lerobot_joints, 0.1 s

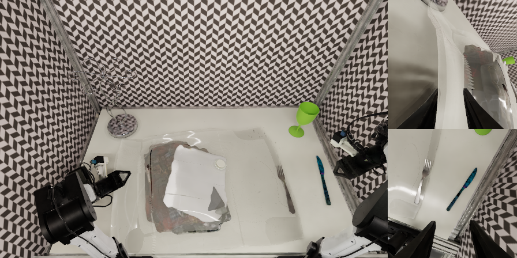R joints -35 92 83 -73 -13 -60, 279 -454 173, 22 11 -97, 43 -90 0, 62. L joints 32 96 30 10 52 -3, 326 354 38, 71 -48 -52, 0 -73 68, 40. Camera -109 67 878, 63 0 -78, 0 -100 0
{"right_j1.pos": -34.9, "right_j2.pos": 92.5, "right_j3.pos": 83.4, "right_j4.pos": -73.4, "right_j5.pos": -12.8, "right_j6.pos": -59.8, "right_grip.pos": 65, "left_j1.pos": 32.1, "left_j2.pos": 96.5, "left_j3.pos": 30.2, "left_j4.pos": 10.4, "left_j5.pos": 51.7, "left_j6.pos": -2.8, "left_grip.pos": 41}

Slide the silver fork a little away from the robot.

{"right_j1.pos": -34.9, "right_j2.pos": 92.5, "right_j3.pos": 83.4, "right_j4.pos": -73.4, "right_j5.pos": -12.8, "right_j6.pos": -59.8, "right_grip.pos": 64, "left_j1.pos": 32.1, "left_j2.pos": 96.8, "left_j3.pos": 30.5, "left_j4.pos": 9.1, "left_j5.pos": 52.4, "left_j6.pos": -2.7, "left_grip.pos": 42}
